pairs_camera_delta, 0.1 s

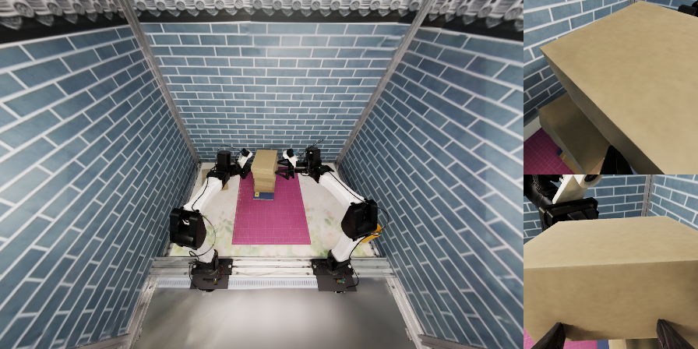R 90 -37 789, -94 -1 33, 23 -74 63, 71. L -47 -43 814, 79 -17 59, 56 60 -57, 1. Camera 884, 1 -64 -76

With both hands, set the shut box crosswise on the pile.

R: position x=-6 y=-27 z=+31 rotation rx=+1.6 ry=-1.2 rz=+0.3 grip=+1 | L: position x=+4 y=-41 z=+16 rotation rx=+5.2 ry=+1.8 rz=-0.3 grip=+1
